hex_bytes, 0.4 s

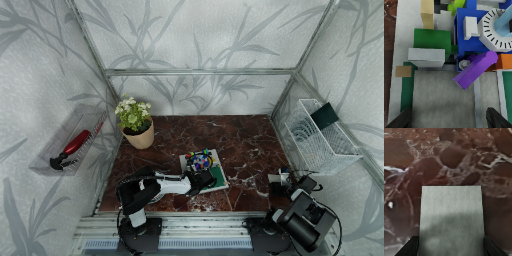R 475 887 322, 4 82 58, 100 0 -6, 71. L 10 865 358, 2 81 59, 97 -15 18, 81. Camera 902, 0 77 64, 100 1 0

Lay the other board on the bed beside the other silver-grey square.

79B60463C7D86F8979AED85274473484578689522B
